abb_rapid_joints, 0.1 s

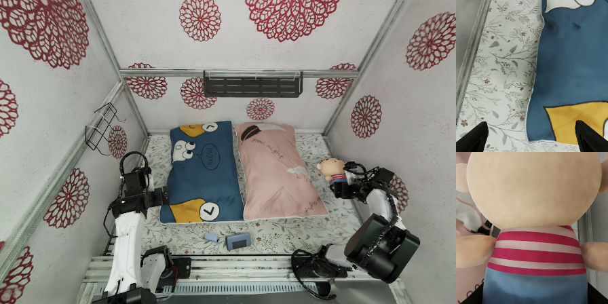R joints -38 78 51 -34 -25 -35, 294 -448 135, 62 5 -78, 7 -100 -1, 73. L joints 15 52 46 -51 2 4, 234 358 173, 56 10 -83, 17 -99 0, 92. Camera -127 64 892, 64 -1 -77, -1 -100 1
T_ROB_R: MoveAbsJ [-38.2,77.8,50.7,-34.2,-25.0,-35.3], vmax, fine, tool0;
T_ROB_R: g_MoveTo 73.4;
T_ROB_L: MoveAbsJ [14.6,52.3,46.3,-50.7,2.3,4.0], vmax, fine, tool0;
T_ROB_L: g_MoveTo 92.4;

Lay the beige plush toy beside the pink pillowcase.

T_ROB_R: MoveAbsJ [-43.0,80.5,46.5,-26.4,-31.1,-39.0], vmax, fine, tool0;
T_ROB_R: g_MoveTo 66.7;
